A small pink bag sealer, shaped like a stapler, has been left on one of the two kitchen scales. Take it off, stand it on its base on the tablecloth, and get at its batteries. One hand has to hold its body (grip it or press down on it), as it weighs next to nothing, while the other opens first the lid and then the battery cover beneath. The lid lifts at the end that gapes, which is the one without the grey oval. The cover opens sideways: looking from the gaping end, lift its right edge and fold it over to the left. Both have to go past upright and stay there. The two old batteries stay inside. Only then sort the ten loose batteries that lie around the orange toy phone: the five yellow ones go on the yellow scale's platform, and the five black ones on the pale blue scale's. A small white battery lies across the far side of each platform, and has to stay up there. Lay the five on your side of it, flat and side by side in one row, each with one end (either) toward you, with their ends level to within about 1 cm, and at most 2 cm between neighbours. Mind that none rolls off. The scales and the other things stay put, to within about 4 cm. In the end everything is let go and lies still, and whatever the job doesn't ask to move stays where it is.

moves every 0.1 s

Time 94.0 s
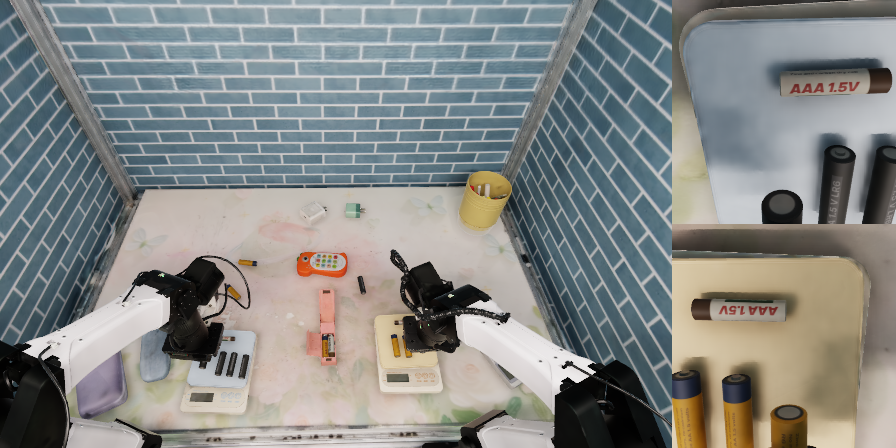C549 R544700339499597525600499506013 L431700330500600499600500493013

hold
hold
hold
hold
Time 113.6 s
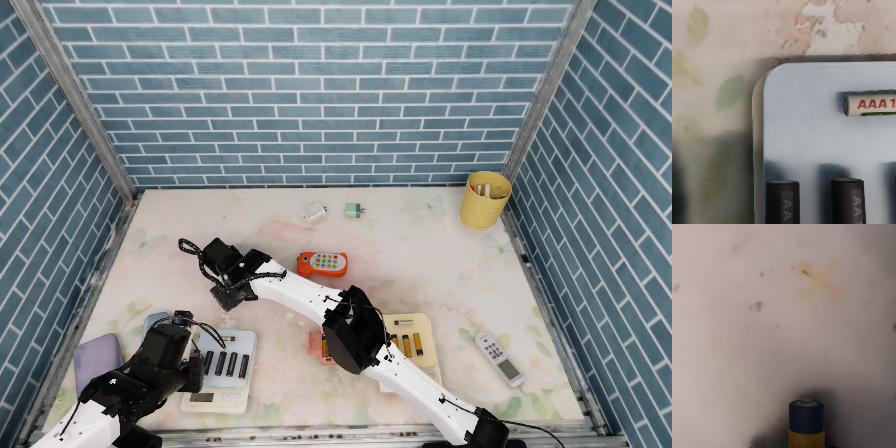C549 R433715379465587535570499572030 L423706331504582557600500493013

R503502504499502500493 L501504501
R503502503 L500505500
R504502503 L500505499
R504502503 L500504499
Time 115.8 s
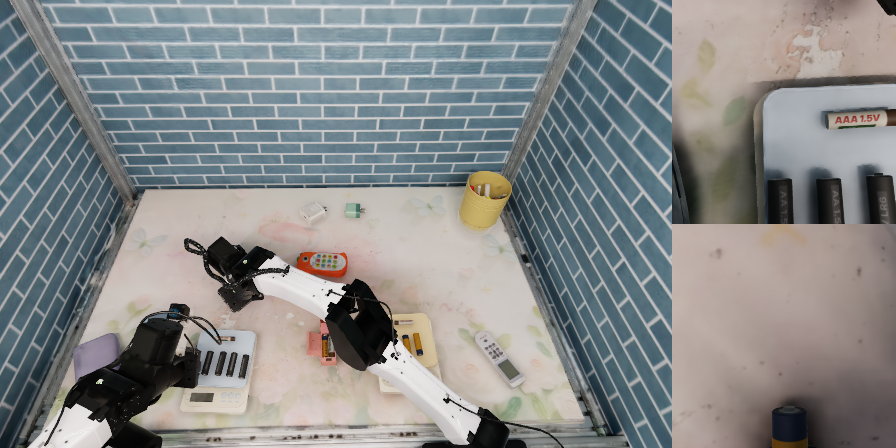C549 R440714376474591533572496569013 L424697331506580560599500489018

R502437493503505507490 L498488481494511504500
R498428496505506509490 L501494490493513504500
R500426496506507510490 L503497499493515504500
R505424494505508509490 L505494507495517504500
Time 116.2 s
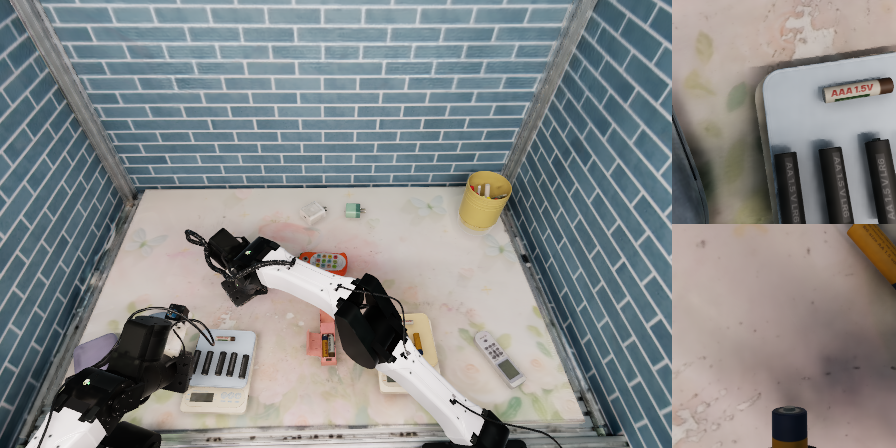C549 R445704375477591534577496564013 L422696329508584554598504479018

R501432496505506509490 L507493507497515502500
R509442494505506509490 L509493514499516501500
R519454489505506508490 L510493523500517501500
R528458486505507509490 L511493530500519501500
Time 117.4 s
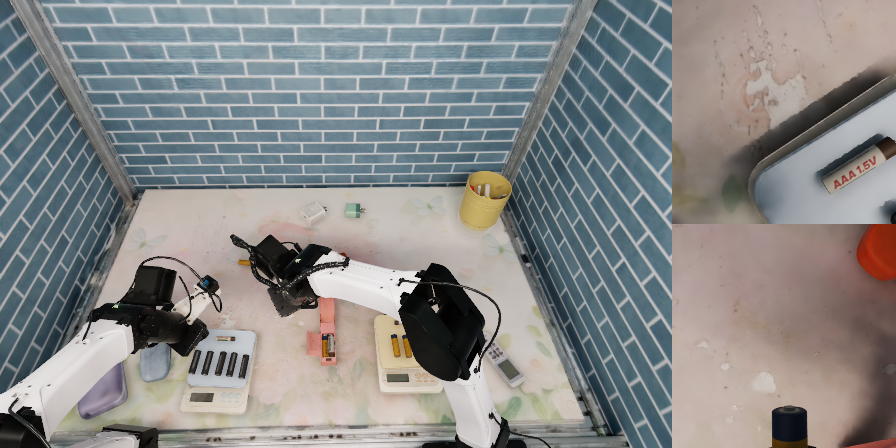C549 R474695363486592537587493549013 L426699345520590539582506443029

R514465498508505512490 L509495526501515500500
R512464500509505512490 L509495525501515500500
R514466498509506512490 L510496525500516500500
R522470495507507511490 L510497529499517501500
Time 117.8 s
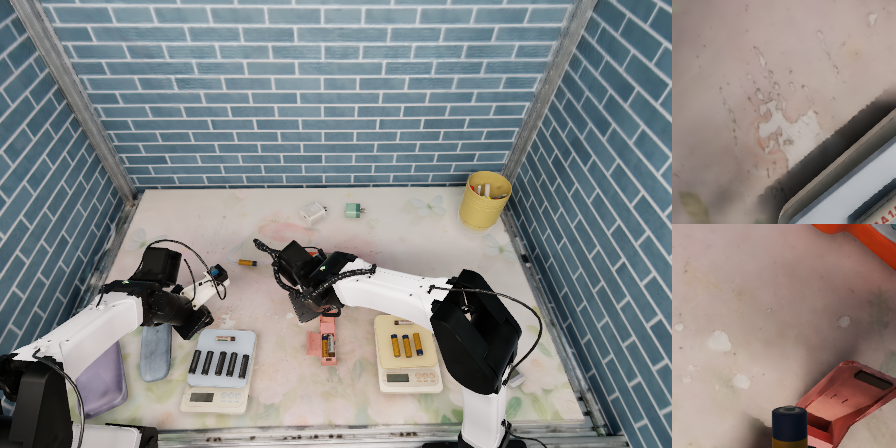C549 R488694358488591539590493543013 L427699355524591534571508430029

R513469499507505511490 L509498522499514500500
R513469500508505511490 L508499519498514500500
R515471498508505510490 L508500519497516500500
R524474493507506509490 L509501524496517501500
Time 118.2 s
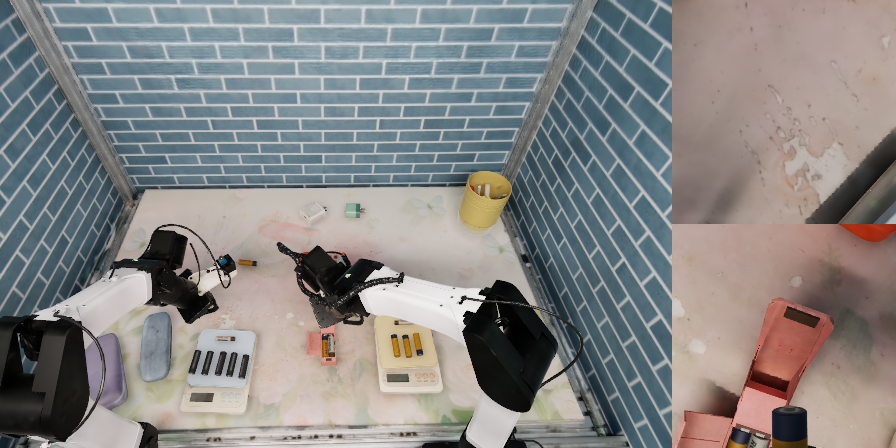C549 R498693355490591540592494538013 L428699363526592531561509421029

R515472498507506509490 L508501517497514500500
R515472499508506509490 L508502515496514500500
R518475497507506509490 L509502514495516500500
R528478493506506508490 L509503521494517501500
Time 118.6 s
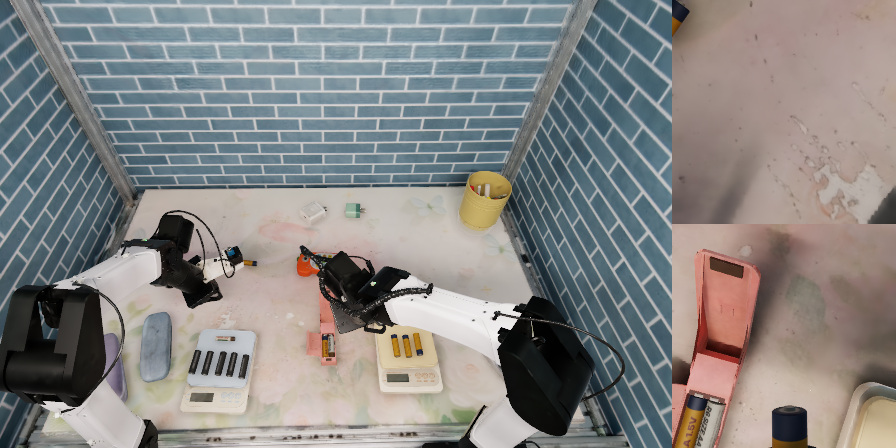C549 R509692352492590542595494531013 L430700371528593526549510413029

R518476497507505508490 L508503514495514500500
R517476497507505508490 L508503511494514500500
R520480495506505507490 L509504511493515500500
R529482491505506506490 L509504518493517501500
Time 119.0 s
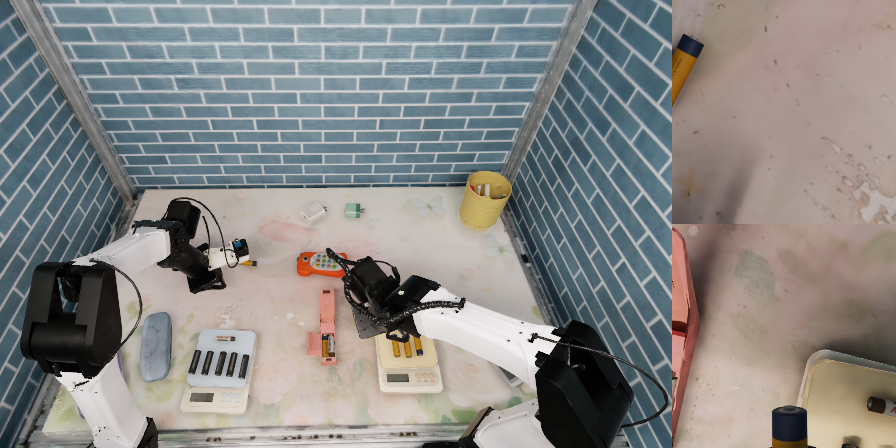C549 R518691349493590544596495526013 L431700377528594521538509408029

R520480495506504506490 L509505512494514500500
R520482495506504506490 L509505508493514500500
R523486494505504506490 L509505508492515501500
R531488491505505505490 L510506515491517501500
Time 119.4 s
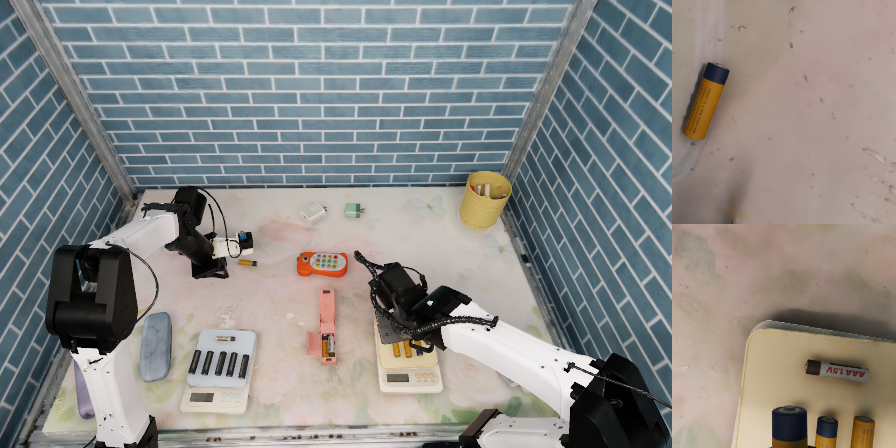C549 R531691345497589545599495516013 L431701387528595516524510403029

R519486494505502505490 L509506509492514500500
R515492495505501506490 L508507505491514501500
R515500495504501506490 L509507503490515501500
R518505494504502506490 L510507508491515501500
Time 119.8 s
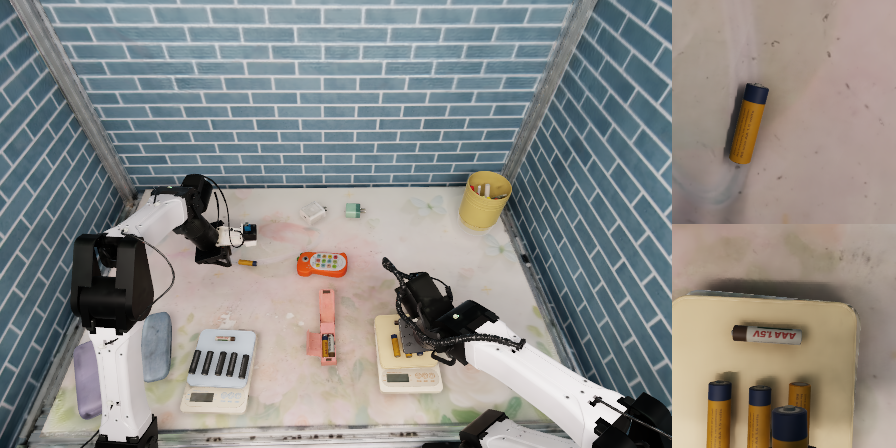C549 R543694340501590544599494509013 L432702396527595512511509401029

R511499499506500506490 L510508504491514501500
R503496504508499507490 L509509498490513502500
R499494507508498507490 L509508497490512502500
R496494509508498507490 L508507496490510502500
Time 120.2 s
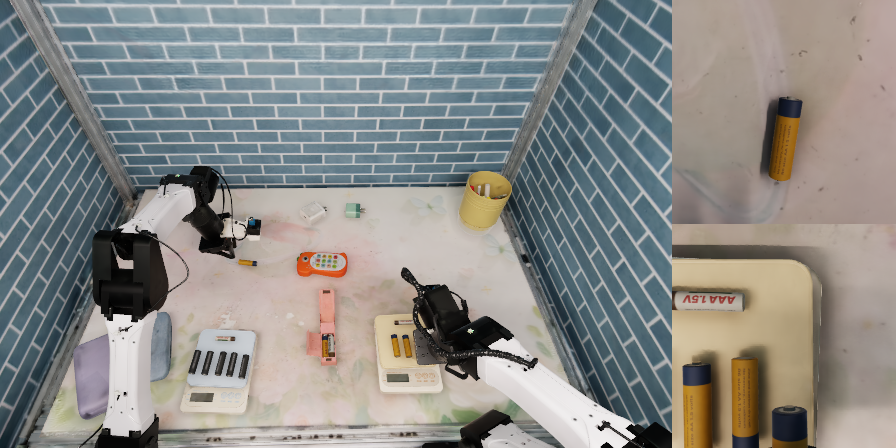C549 R549699337503590543600494505013 L433702402527596508500508400029

R494492510509498507490 L507508493490509502500
R492490511509498507490 L506508490490508502500
R492489512509498507490 L505508489491507501500
R492488513509498507490 L506508490491506501500
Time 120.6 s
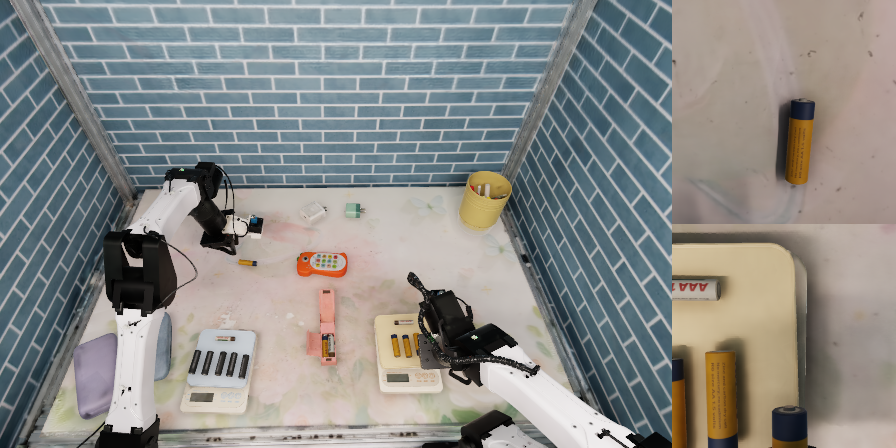C549 R552702336504590543600494503013 L434703404526596504493506400029

R493489512509498506490 L506508491491506501500
R493489512508497506490 L506508492492505501500
R491486513508497506490 L506508488491504501500
R489484514509497506490 L505508485491503501500
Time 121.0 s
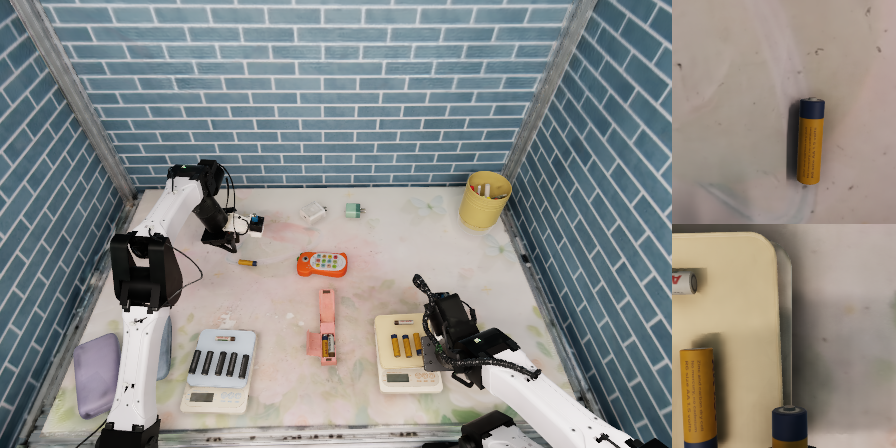C549 R553703335504590543600494502013 L434703406525597503490506401029

R487483514509496506490 L505507486492502501500
R487484513509496506490 L505507486492502501500
R487483513508496506490 L506507487493502500500
R487484513508496506490 L506508488493501500500
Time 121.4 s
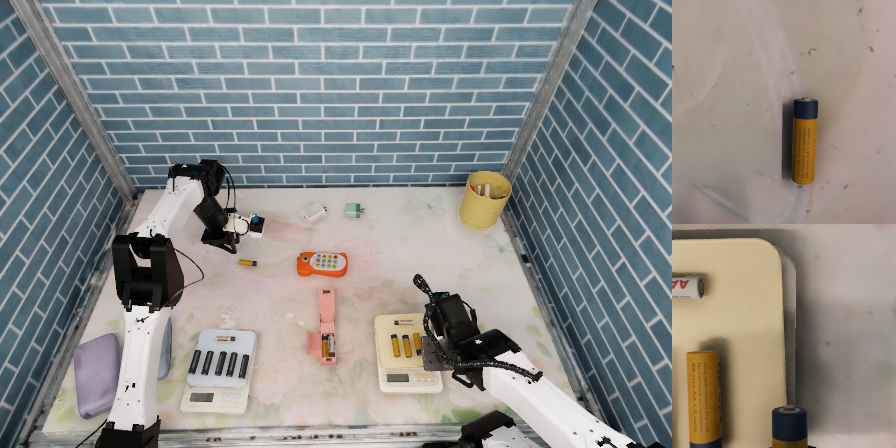C549 R553703336503590544600495502013 L434703405525597501489504401029

R488485512507497505490 L505507488494501500500
R491487510506498504490 L503505491495501500500
R494490508504499503490 L501502495
R496492506503499502490 L500501498
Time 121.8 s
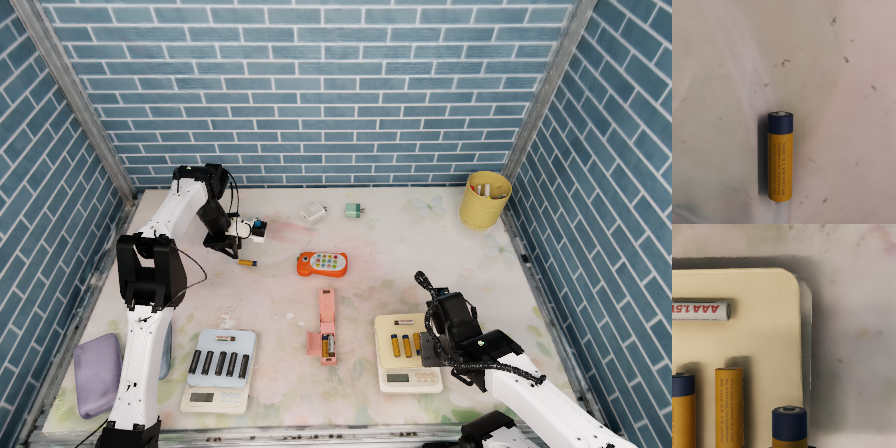C549 R551700338498587549600499504013 L435705402524597495487498401029

R498495504
R499498501 L500498501
L501498502
L501498502
L500498502
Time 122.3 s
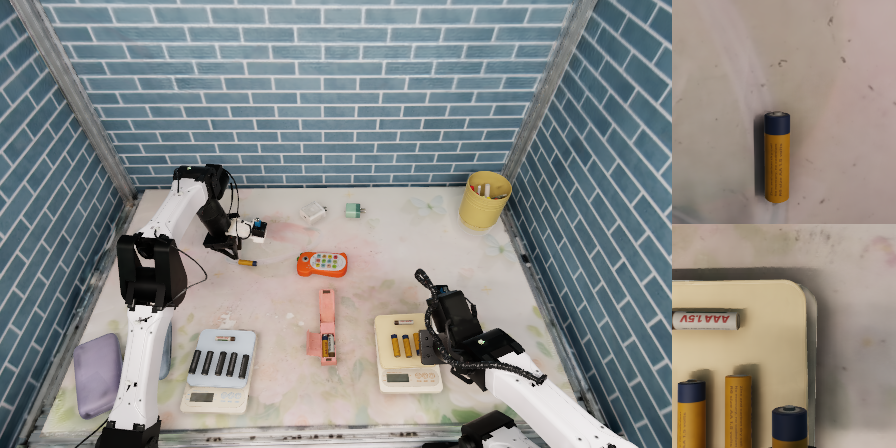C549 R550699339498587550600500505013 L435705402524597495487498401029

L500499501
hold
hold
R501506505 L508508501
R500512510 L515516501500501500500
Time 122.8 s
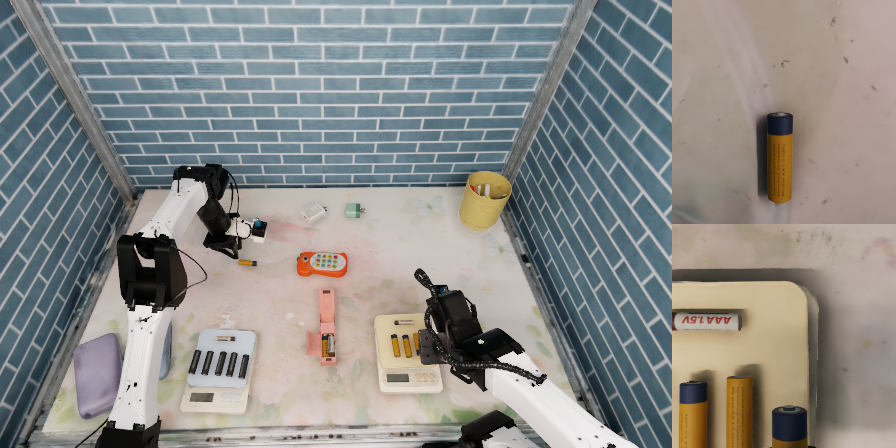C549 R550699339497587550600500505013 L435705402524597495487498401029

R500518510 L516525501
R500522507 L515532501500501500500
R502522502 L509531501
R502518500 L503526503
